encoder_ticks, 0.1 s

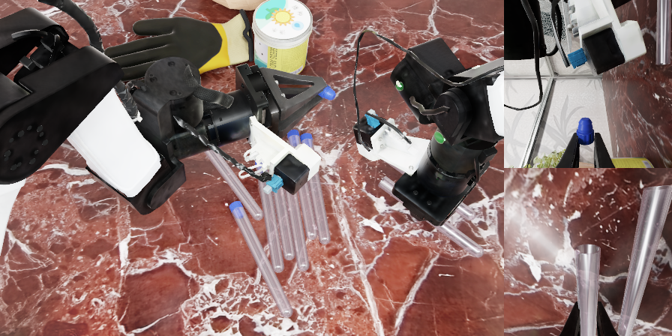R joints 25 90 45 -43 0 -23, 223 -205 25, 3 1 -100, 73 -68 1, 14. L joints -38 125 45 78 29 91, 336 -67 116, 38 -92 -2, -2 1 -100, 14. Camera -121 11 708, 51 -1 -86, 0 -100 0
2332,3077,2561,1555,2049,1787,14,1613,3466,2559,2938,2374,3079,14

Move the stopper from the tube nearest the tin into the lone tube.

2325,3091,2545,1565,2051,1774,0,1613,3466,2559,2938,2374,3079,0
